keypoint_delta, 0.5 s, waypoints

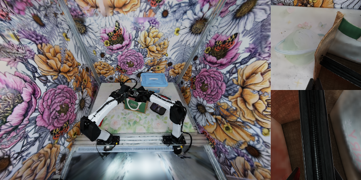R 13 749 499, -45 82 35, 45 -13 88, 41. L -121 644 503, -9 69 72, 99 2 11, 5. Camera 882, 0 76 65, 100 0 0

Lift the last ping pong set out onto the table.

R501499503520494539483504466 L500500500495500499505500500
